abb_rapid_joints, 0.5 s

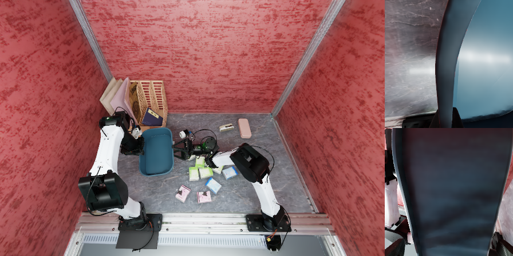R joints 43 128 69 78 -55 96, 284 153 207, -17 97 17, 14 19 -97, 90. L joints 11 88 88 -88 14 5, 265 310 210, 6 -23 -97, 8 -97 24, 6. Camera -120 59 879, 63 0 -77, 1 -100 0
T_ROB_R: MoveAbsJ [43.3,128.3,69.0,78.5,-54.8,96.3], vmax, fine, tool0;
T_ROB_R: g_MoveTo 89.8;
T_ROB_L: MoveAbsJ [10.6,88.0,88.3,-88.5,14.2,4.6], vmax, fine, tool0;
T_ROB_L: g_MoveTo 5.6;

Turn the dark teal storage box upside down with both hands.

T_ROB_R: MoveAbsJ [43.7,128.4,69.8,76.0,-53.3,94.9], vmax, fine, tool0;
T_ROB_L: g_MoveTo 0.0;
